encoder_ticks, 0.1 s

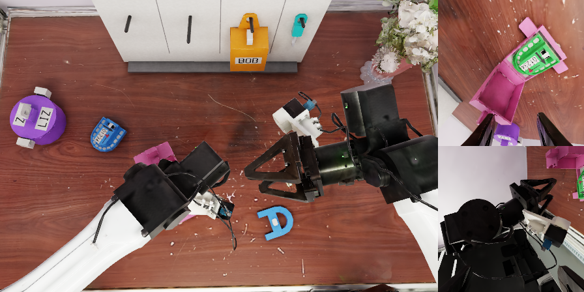R joints 18 85 83 -64 -71 35, 242 -68 313, -13 95 -30, -14 -31 -94, 90. L joints -48 97 87 -74 -15 62, 253 89 163, 26 10 -96, -92 34 -21, 46. Camera 159 2 859, 24 -1 -97, -2 -100 1
2254,3012,2988,1323,1242,2449,90,1498,3152,3043,1208,1873,2750,46

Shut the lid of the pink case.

2254,3012,2988,1323,1242,2449,90,1536,3188,3158,1098,1913,2380,46
